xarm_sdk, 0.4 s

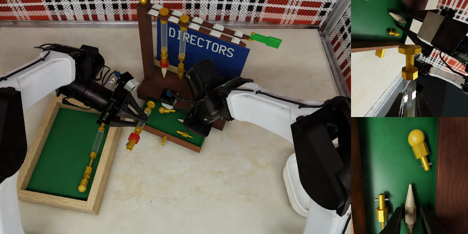R 364 -74 27, 21 26 -94, 90 -42 8, 24. L 323 58 125, -32 -85 -42, 15 -49 86, 14. Camera -6 0 755, 47 -4 -88, -2 -100 3
right.set_servo_cartesian([364.4, -74.2, 26.9, 174.9, -19.1, 66.5])
right.set_gripper_position(239)
left.set_servo_cartesian([323.2, 58.3, 124.9, 116.2, 16.4, -12.7])
left.set_gripper_position(135)

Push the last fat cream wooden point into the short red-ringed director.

right.set_servo_cartesian([363.1, -76.0, 25.0, 174.9, -18.7, 66.3])
right.set_gripper_position(230)
left.set_servo_cartesian([323.1, 58.3, 124.8, 116.3, 16.3, -12.7])
left.set_gripper_position(0)
